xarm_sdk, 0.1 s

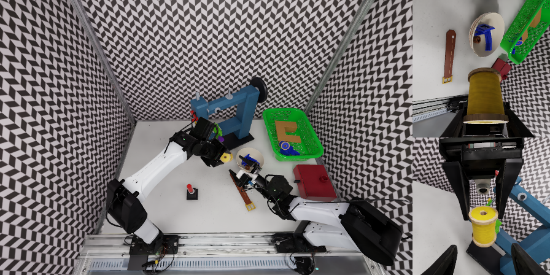R 259 -49 224, 70 71 6, 53 -57 63, 69. L 283 1 251, 16 -66 -73, 52 -57 64, 45. Camera -120 72 884, 63 1 -78, -1 -100 -2
right.set_servo_cartesian([258.8, -49.1, 224.0, 84.8, -51.0, 139.4])
right.set_gripper_position(653)
left.set_servo_cartesian([282.7, 1.2, 250.9, 139.0, 14.5, 29.9])
left.set_gripper_position(423)

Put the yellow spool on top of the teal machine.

right.set_servo_cartesian([268.6, -43.0, 222.7, 84.9, -51.0, 140.3])
right.set_gripper_position(655)
left.set_servo_cartesian([282.7, 1.2, 251.0, 139.0, 14.5, 29.9])
left.set_gripper_position(0)
